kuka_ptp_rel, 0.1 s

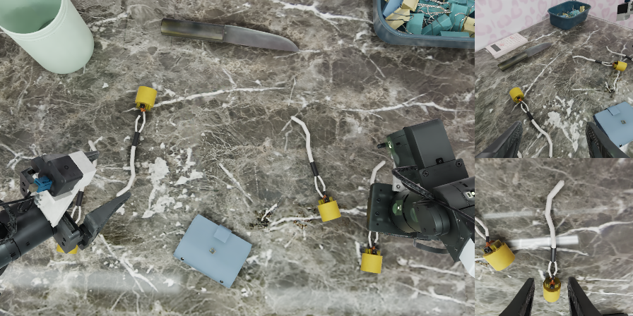R joints 15 89 59 -59 0 24, 251 -237 76, 2 0 -100, -15 -99 0, 35. L joints -7 65 34 -6 38 25, 296 162 164, 54 -69 -48, -79 -62 1, 67. Camera 225 4 768, 16 -2 -99, -1 -100 2

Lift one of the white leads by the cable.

R: PTP_REL {A1 0.05, A2 -0.01, A3 0.04, A4 -0.07, A5 0.00, A6 0.05}
R: GRIP(34.7)
L: PTP_REL {A1 0.01, A2 0.07, A3 0.01, A4 0.04, A5 0.00, A6 0.01}
L: GRIP(66.3)
